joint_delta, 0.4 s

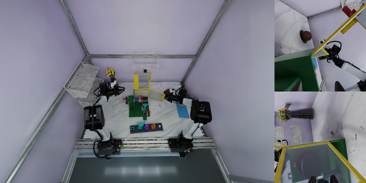R joints -10 105 57 3 -67 46, 416 -215 131, 43 86 -29, -12 -26 -96, 15. L joints 8 98 64 6 72 -46, 423 199 240, 39 -91 -14, -22 -23 95, 39. Camera -126 80 892, 62 -2 -78, -2 -100 1

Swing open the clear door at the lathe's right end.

R502613707289487387494 L522440441465485426501
